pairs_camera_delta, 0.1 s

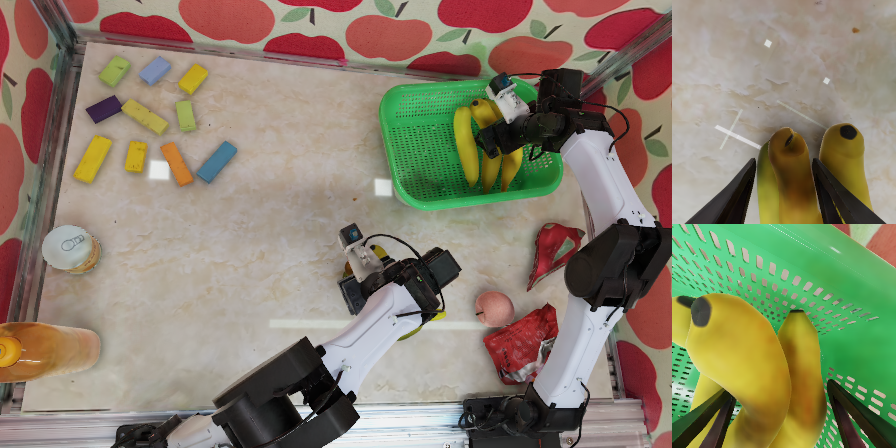R 348 -204 964, -22 -18 96, 87 -48 10, 88. L 43 104 835, -28 -4 96, 87 -44 24, 57. Camera 849, 19 -26 -95

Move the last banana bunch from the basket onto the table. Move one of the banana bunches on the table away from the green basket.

R: rotation rx=+0.0 ry=+0.0 rz=-0.1 grip=+1 | L: position x=-1 y=+2 z=+2 rotation rx=-3.2 ry=+6.7 rz=-3.8 grip=-1
